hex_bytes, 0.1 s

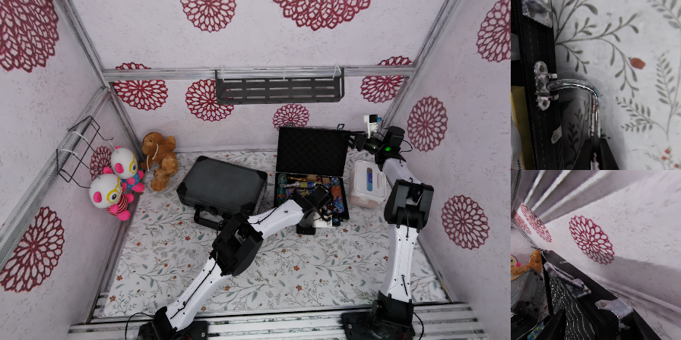R 383 677 770, -77 8 63, 59 46 67, 55. L 207 852 441, 28 93 22, -11 26 -96, 10. Camera 868, 0 76 65, 100 0 0

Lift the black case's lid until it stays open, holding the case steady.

7FD81F8127FB80283D6708077FF802800800800FFF
